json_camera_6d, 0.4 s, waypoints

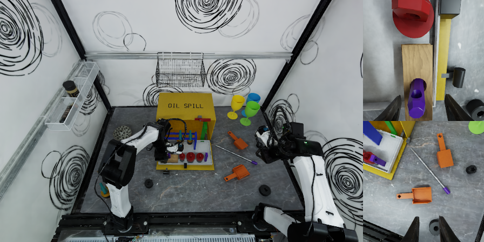R 364 147 755, -18 23 96, 93 -27 25, 28. L -91 198 913, 15 66 73, -1 74 -67, 58. Camera 901, 1 -64 -77
{"right": {"position": [0.364, 0.147, 0.755], "rotation": [-0.319, -0.933, 0.166, 0.930, -0.274, 0.245], "gripper": 0.028}, "left": {"position": [-0.091, 0.198, 0.913], "rotation": [0.989, -0.095, -0.115, -0.007, 0.741, -0.671], "gripper": 0.058}}

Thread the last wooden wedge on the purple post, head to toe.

{"right": {"position": [0.364, 0.147, 0.755], "rotation": [-0.319, -0.933, 0.166, 0.930, -0.275, 0.245], "gripper": 0.028}, "left": {"position": [-0.140, 0.172, 0.881], "rotation": [0.990, -0.090, -0.109, 0.001, 0.774, -0.633], "gripper": 0.058}}
